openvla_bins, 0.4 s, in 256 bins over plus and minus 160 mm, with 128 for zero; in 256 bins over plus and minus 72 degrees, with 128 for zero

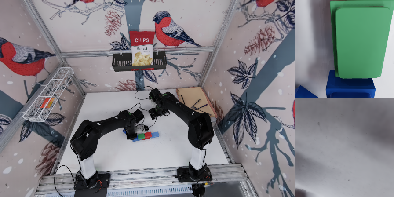R 66 118 870, -10 48 87, 89 -36 30, 73. L -109 269 858, -1 67 75, 22 73 -65, 31. Camera 871, -2 -66 -75

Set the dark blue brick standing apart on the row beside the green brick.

128 128 128 128 128 128 212 128 129 129 128 128 128 58
